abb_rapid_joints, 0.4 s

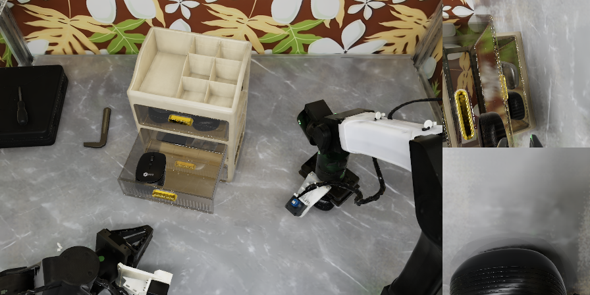R joints 18 101 60 -48 9 -112, 286 -230 20, 5 -15 -99, 76 64 -6, 64. L joints -69 7 6 -25 -30 76, 149 142 111, 73 -56 -39, -31 23 -92, 16. Camera -125 4 779, 57 0 -82, 0 -100 0
T_ROB_R: MoveAbsJ [18.3,100.7,59.7,-48.3,8.7,-112.1], vmax, fine, tool0;
T_ROB_R: g_MoveTo 64.5;
T_ROB_L: MoveAbsJ [-69.3,7.4,6.2,-24.8,-30.1,76.4], vmax, fine, tool0;
T_ROB_L: g_MoveTo 15.6;

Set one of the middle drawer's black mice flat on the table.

T_ROB_R: MoveAbsJ [18.4,100.8,59.8,-49.2,8.2,-112.9], vmax, fine, tool0;
T_ROB_R: g_MoveTo 59.9;
T_ROB_L: g_MoveTo 16.4;
